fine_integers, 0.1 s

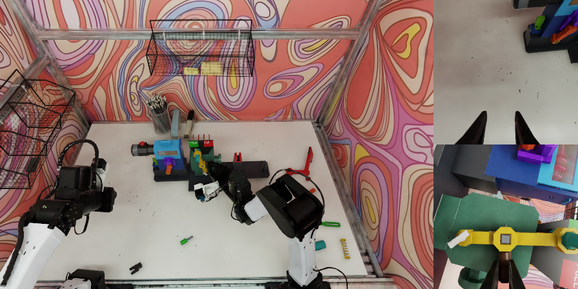R 411 -38 112, 83 54 -12, -1 23 97, 12. L 253 285 181, 61 -4 -79, -8 -100 -1, 31. Camera -129 -56 880, 64 0 -77, -1 -100 0
41138,-3800,11192,7425,17672,14129,1177,25348,28492,18062,29557,-1272,10123,3105

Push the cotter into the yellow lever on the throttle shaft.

41340,-3710,11123,7389,17714,14132,0,25340,28494,18045,29564,-1275,10107,3090
